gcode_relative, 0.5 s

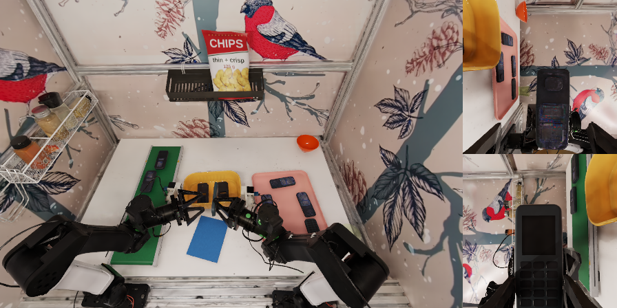R 241 -16 189, 43 90 0, 0 0 -100, 46. L 253 47 178, 41 -91 -4, 4 -3 100, 86. Camera -131 -86 847, 68 4 -74, 4 -100 -1

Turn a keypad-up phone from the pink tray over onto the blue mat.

T1 G91 G1 X0.0 Y0.0 Z0.0 A0.0 B0.0 C0.0 S35.1
T2 G91 G1 X-0.3 Y0.9 Z-0.4 A0.1 B0.0 C0.3 S86.4
